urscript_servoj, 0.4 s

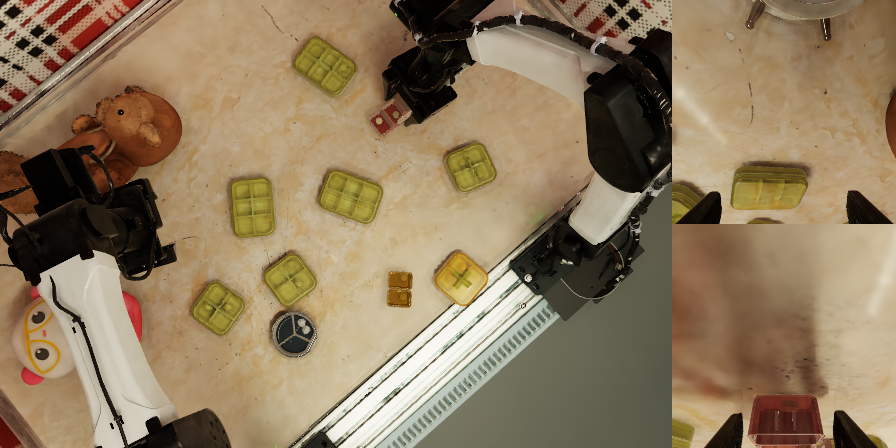R joints 0 111 73 -50 -22 94, 353 -238 26, 3 37 -93, -100 7 0, 54. L joints -13 127 119 -75 9 -82, 441 175 107, 6 -19 -98, 92 -36 13, 70. Camera 218 17 862, 7 -5 -100, -65 -76 0
servoj([0.0052, 1.9319, 1.2694, -0.8785, -0.3791, 1.6445]) # right
rq_move(112) # right
servoj([-0.2310, 2.2223, 2.0746, -1.3137, 0.1616, -1.4239]) # left
rq_move(70) # left

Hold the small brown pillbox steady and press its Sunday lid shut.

servoj([-0.1024, 1.8827, 1.3966, -1.1189, -0.3790, 1.5312]) # right
rq_move(111) # right
rq_move(69) # left
